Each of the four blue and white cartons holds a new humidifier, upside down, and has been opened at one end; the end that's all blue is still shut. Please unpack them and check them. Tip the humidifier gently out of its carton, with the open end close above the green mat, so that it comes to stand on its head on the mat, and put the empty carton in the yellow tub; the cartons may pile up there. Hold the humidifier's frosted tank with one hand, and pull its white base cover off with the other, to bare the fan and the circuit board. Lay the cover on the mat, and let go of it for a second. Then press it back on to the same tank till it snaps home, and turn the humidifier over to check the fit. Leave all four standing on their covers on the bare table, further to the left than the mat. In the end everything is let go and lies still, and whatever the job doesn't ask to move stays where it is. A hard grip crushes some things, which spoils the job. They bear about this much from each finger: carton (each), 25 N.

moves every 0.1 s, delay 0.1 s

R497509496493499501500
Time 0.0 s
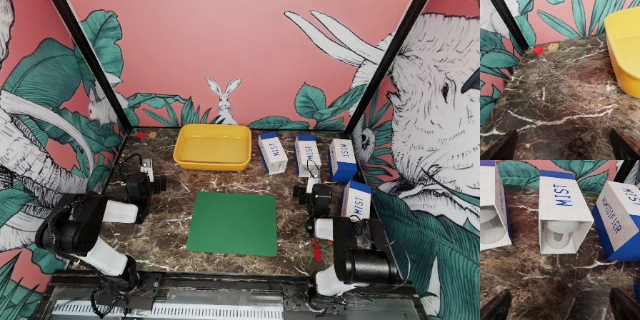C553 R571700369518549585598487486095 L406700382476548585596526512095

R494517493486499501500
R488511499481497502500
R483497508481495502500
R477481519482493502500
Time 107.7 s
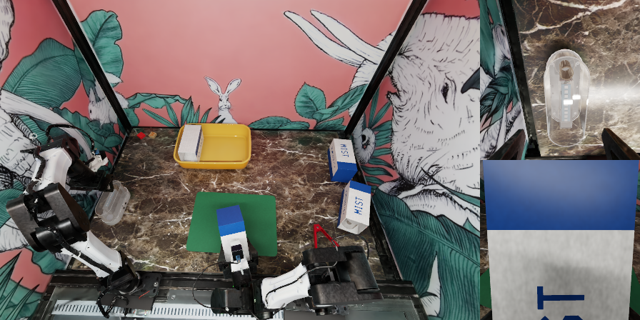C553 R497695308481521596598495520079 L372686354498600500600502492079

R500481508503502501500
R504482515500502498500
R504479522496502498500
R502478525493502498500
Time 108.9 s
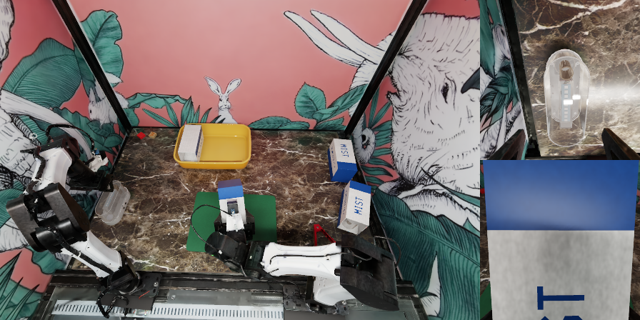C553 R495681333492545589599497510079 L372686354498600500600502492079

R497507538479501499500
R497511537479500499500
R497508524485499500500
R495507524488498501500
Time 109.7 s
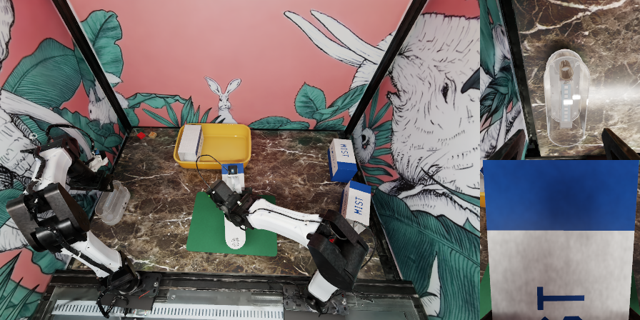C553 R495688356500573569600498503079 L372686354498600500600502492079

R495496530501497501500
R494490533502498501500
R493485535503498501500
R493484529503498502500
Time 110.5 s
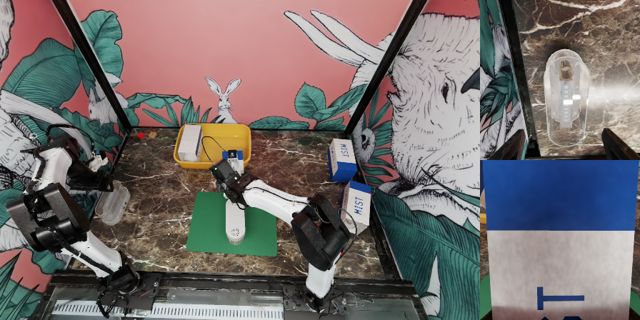C553 R494687371500574567600497503079 L372686354498600500600502492079

R498489513500499500500
R498490513
R499489513
R500489512
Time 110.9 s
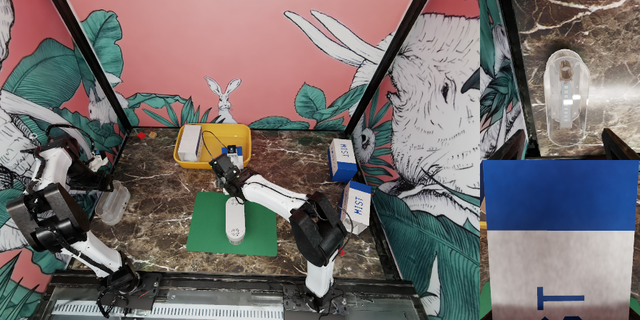C553 R494685373500575566600497504079 L372686354498600500600502492079

R500490511
R499492508
R498493506
R498493505
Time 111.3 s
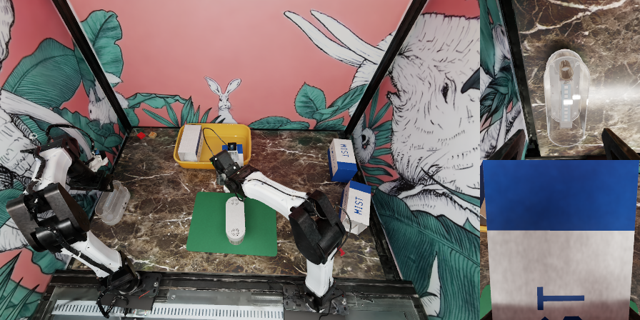C553 R494685375500576566600497504079 L372686354498600500600502492079

R498493506
R498492506
R499492505
R500495504
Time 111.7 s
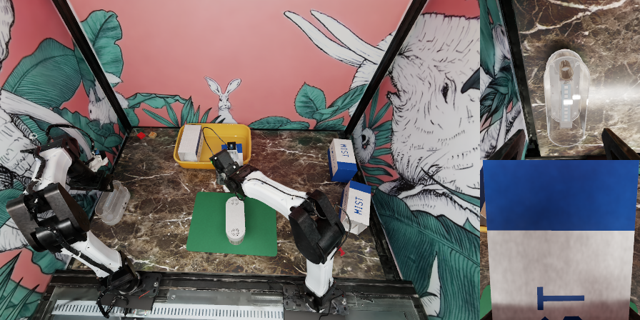C553 R494684376500575566600497504079 L372686354498600500600502492079

R500497502
R499497502
R499497501
R498497501
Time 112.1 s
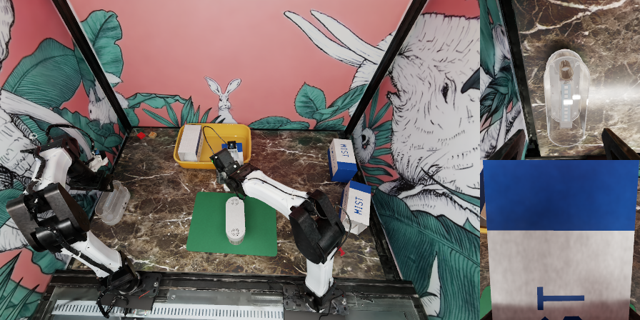C553 R494684376500575566600497504079 L372686354498600500600502492079

R499498501
R499498501
R499498501
hold
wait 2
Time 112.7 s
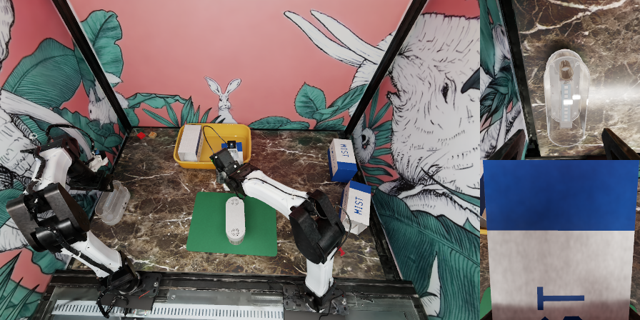C553 R494683376499575567600497504079 L372686354498600500600502492079

R498486500499500502500 L509500501501498494515
R496473500499500503500 L518499502502497489515
R496472500498499510500 L530497503503495483508
R499482498497499516500 L538494504503494478500
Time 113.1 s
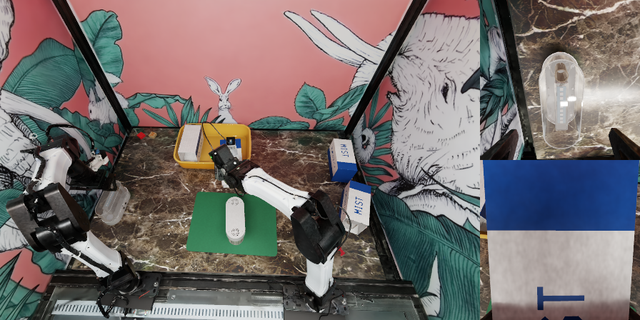C553 R492678378496573568600500505079 L374686355503600502600498493093

R503495494494499520500 L545493504504494475500
R502497494495500524500 L550491505504494473500
R497495494496499527500 L552490505505493472500
R493494495497499529500 L553490504504493471500
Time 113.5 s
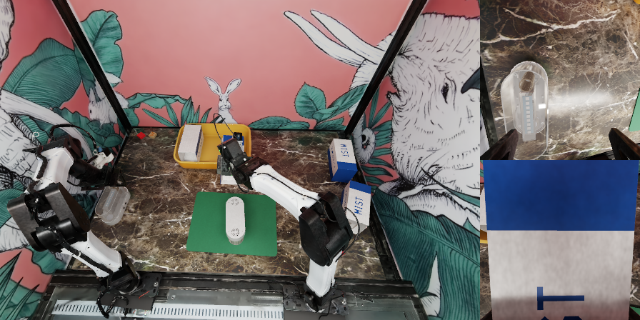C553 R493676379482574564598520505079 L387685357527596508596473499093

R492491496498498530500 L553488504505493471500
R491489497498498530500 L552485505506493472500
R491488497499498531500 L552483507507493472500
R490486497499498531500 L550482509508492472500
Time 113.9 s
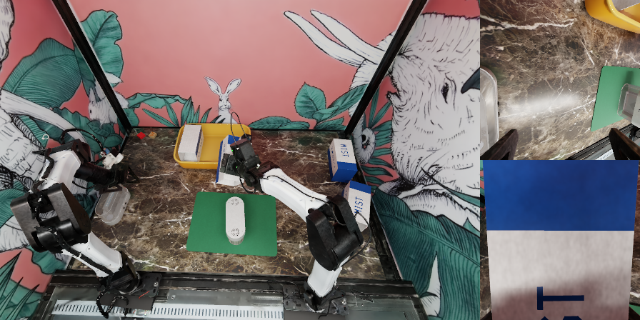C553 R493676379465570562591542503079 L400684358548587511587451504093

R491486497499498531500 L549481511508492472500
R490484498499498531500 L548481512509492472500
R491483497500497531500 L547479514509492472500
R491482497500497531500 L545478515510492471500
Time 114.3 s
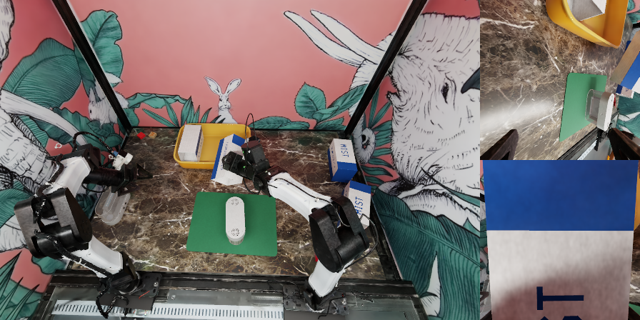C553 R492676379449561561577564501079 L415682360568571519571430508093

R492482496500497532500 L544474518511492471500
R492480497500497532500 L543472519512492471500
R492480497501497532500 L544470517511492471500
R492480497501497531500 L543468513510492471500
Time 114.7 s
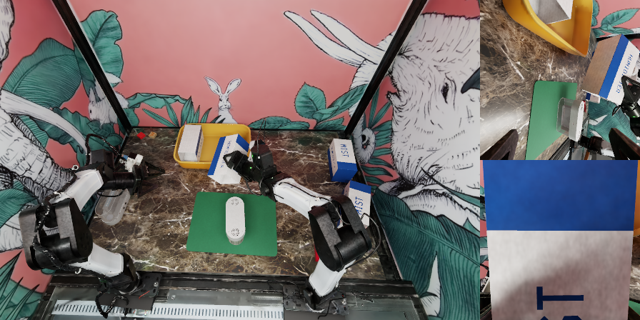C553 R492675380434546560556583499079 L429680362581551528550414510093

R493483497500497531500 L543467510511493472500
R494488497499497530500 L541464510514493472500
R495497497497497528500 L542466508516494473500
R496502496496497526500 L544467505517495472500
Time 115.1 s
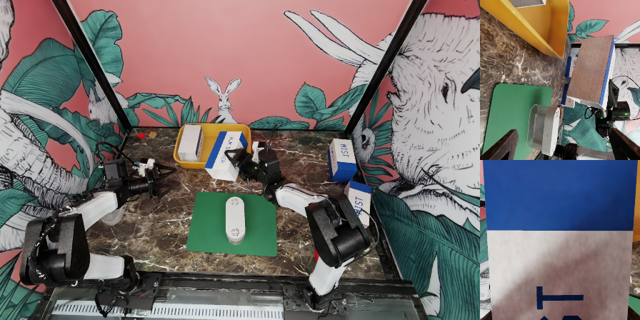C553 R491671380424526560531595499079 L443679362589529535527404511093

R497500495498497519500 L534471504516495478500
R498497495499497513500 L532477504512495479500
R499494495501498508500 L529479504510494481500
R499497495501498505500 L523478506510494484500
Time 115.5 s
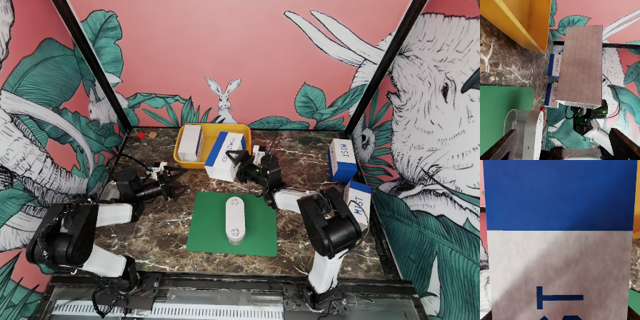C553 R490670381420513558514599497079 L457680361593511535507401510093

R500503495 L514477507510493487500
R500507495 L509477508510493490500
R500509496 L507480507509494493500
R500507497 L506483506508495495500
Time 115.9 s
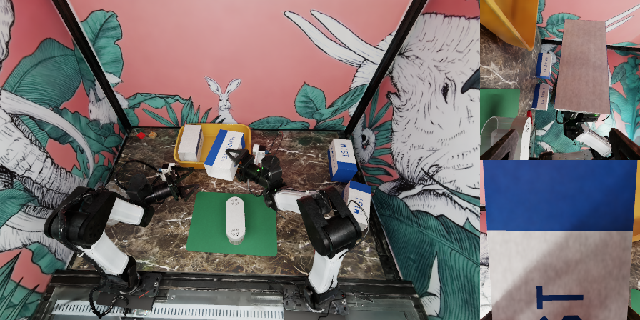C553 R490670380419510558511599498079 L462678362593502537499400508093

R500504498 L505485507507496496500
L505486508507496497500
L506487509507497497500
L507486509507497497500
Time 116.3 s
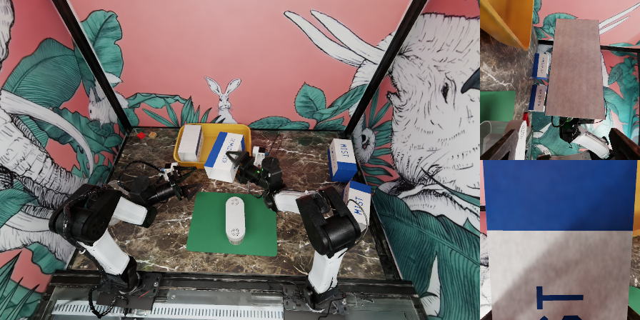C553 R490671379419511557511599497079 L464677363593500538496400507093

L504487508507497498500
L501487506506496498500
L499487505506496498500
L499487505506497498500
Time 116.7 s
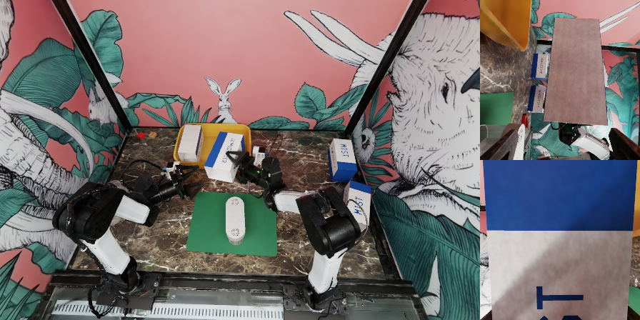C553 R490671379419511557511599497079 L466677364592499538496400507093

L499487504506497498500
L499487504506497498500
L499488503506498499500
L499490502505499499500
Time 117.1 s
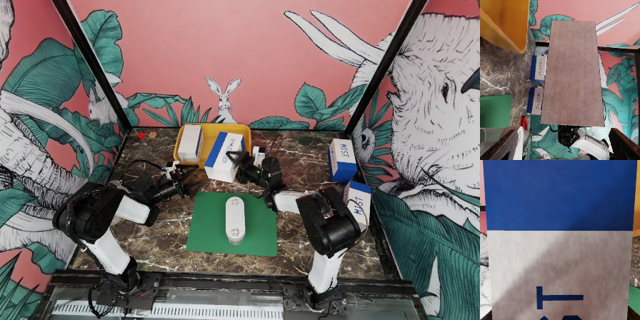C553 R490671379419511557511599497079 L466675365592497540495400504093

L500493501504499499500
L500495500
L500498500
hold
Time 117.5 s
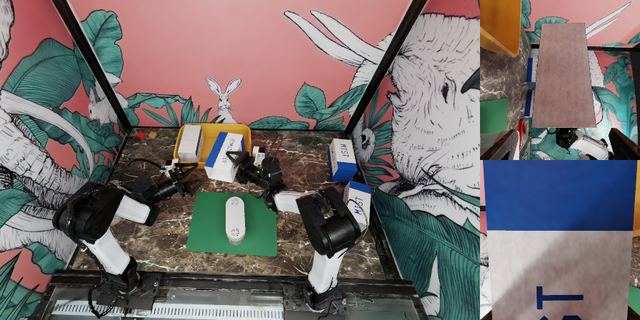C553 R490671379419511557511599497079 L466673365591495541494400501093

hold
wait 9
L506501500
L511501501499500499500
L519500506
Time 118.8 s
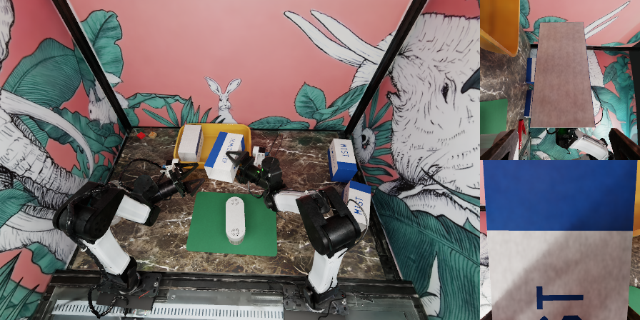C553 R490671379419511557511599497079 L468673364592494540494400501093

L523499513
L523497517
L519500517
L515503516498497500500
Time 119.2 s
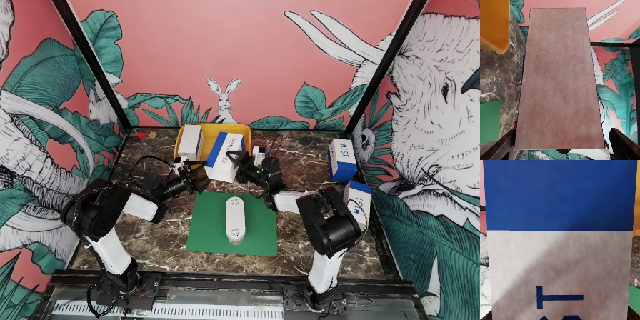C553 R490671379419511557511599497079 L475671367592492538492400499093

L509506512497498501500
L507506511497498501500
L507505509
L508504509
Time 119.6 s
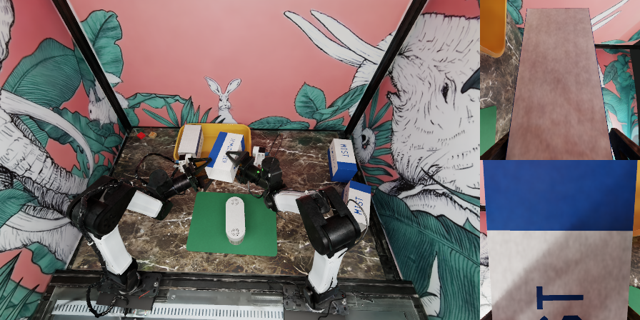C553 R490671379419511557511599497079 L479671370592492539492400499093

L509505508
L508505509
L508505509
L506505508
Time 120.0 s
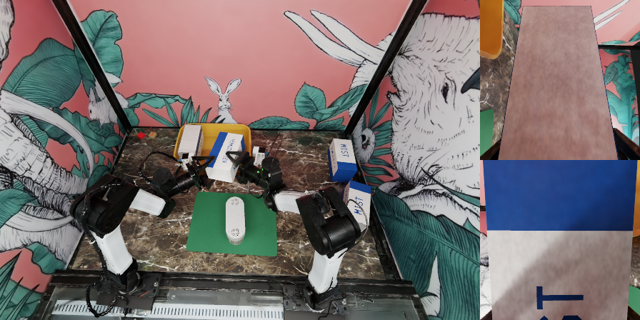C553 R490671379419511557511599497079 L481671371592492539492400499093

L503505506
L501505505
L501505504
L501505504
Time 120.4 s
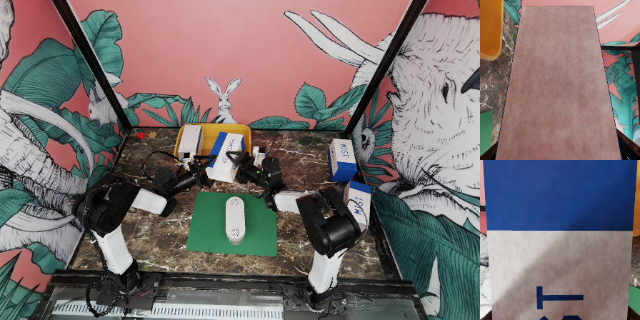C553 R490671379419511557511599497079 L482671372591493540492400500093

L501504503
L500503502
L500502500
hold
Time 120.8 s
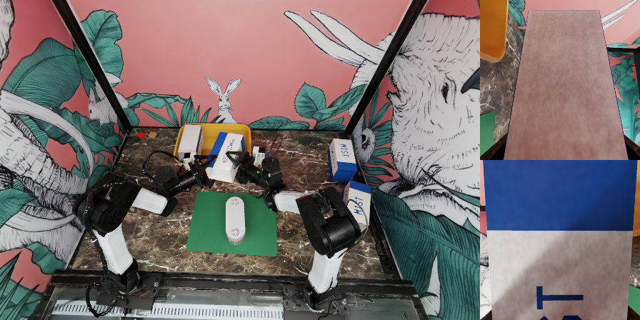C553 R490671379419511557511599497079 L482672373591494540493400501093

L500500500501500500495
L500499500501500500495
L500499500501500500494
L500498500501500499494
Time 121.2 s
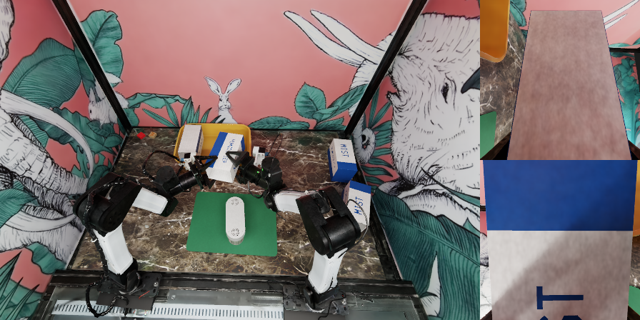C553 R490671379419511557511599497079 L482673373591494540493400501089

L500498500500500499494
L500498500500500499494
L500497500501500499494
L500498499500500499494
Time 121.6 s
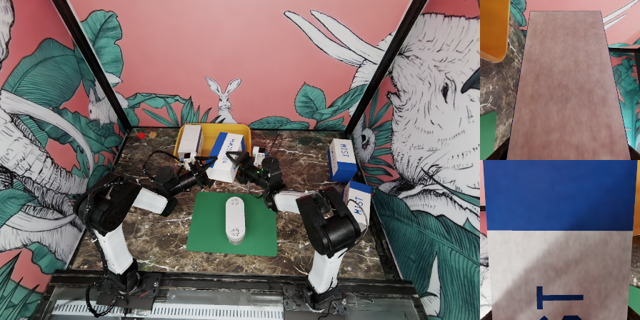C553 R490672379419511557512599497079 L482673373591494541493400501081

L500499499500500500494
L500499499500500500495
hold
L500499499500500500507
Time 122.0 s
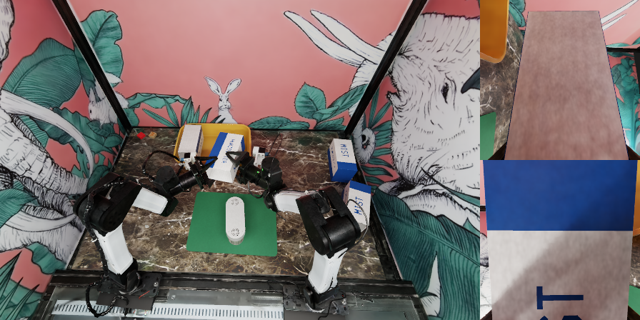C553 R490672379419511557512599497079 L482672373591494541493400501079

hold
hold
hold
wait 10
R500498500500500500517
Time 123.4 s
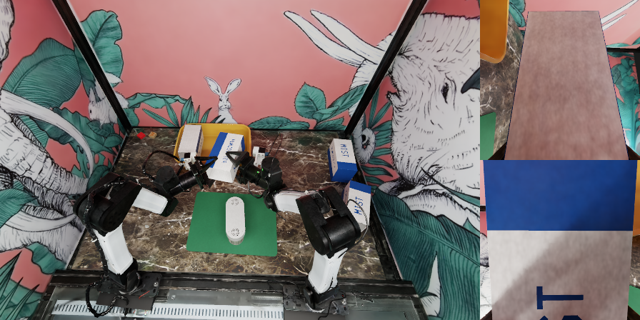C553 R490672379419511557512599497079 L482672373591494541493400501079

R500498500500499500517
R503498496500499500511 L500505500499501501500
R507498491 L499509500498501503500
R519501484500499498500 L499516504497501507500
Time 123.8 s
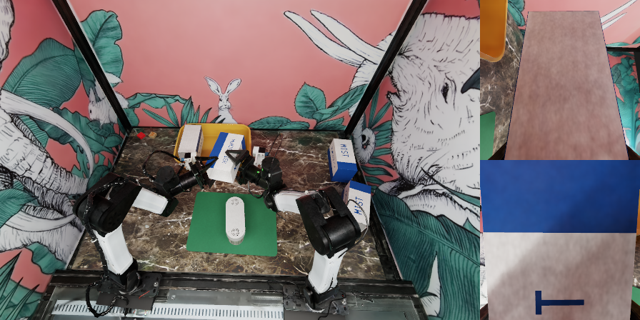C553 R490671378418511557511599497094 L483672373591495540493400501079

R530503479500501496500 L499522509496500512500
R525503485500501496500 L499518508498500510500
R524504481501503493500 L497514517499500513500
R523506477502503490500 L494514526500499517500
